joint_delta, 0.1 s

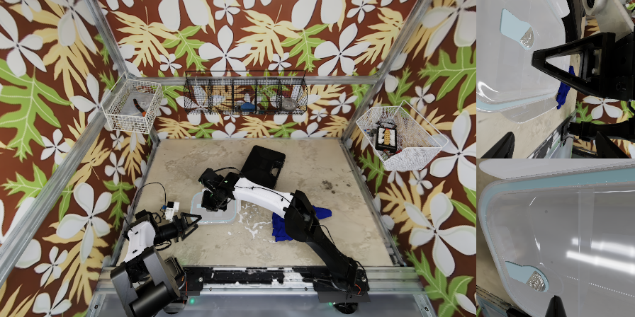R joints 58 139 126 -54 -14 64, 253 203 78, -1 45 -89, -5 -89 -45, 0. L joints 34 65 26 -60 69 14, 180 237 114, 45 -81 -36, 12 -35 93, 67. Camera -104 63 864, 63 1 -78, 0 -100 -1

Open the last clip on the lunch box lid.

R498514486472513501500 L503499502508495484499
